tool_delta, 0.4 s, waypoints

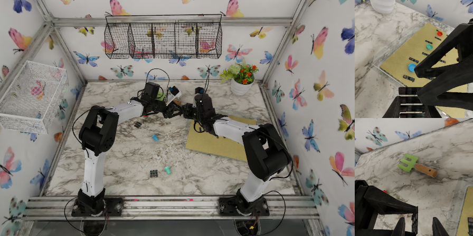R 44 737 566, -44 54 72, 87 46 19, 33. L 11 760 569, 87 47 14, 28 -27 -92, 31. Camera 878, 0 82 57, 100 0 0

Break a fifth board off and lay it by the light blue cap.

R496499502501502500490 L500500500501499499489
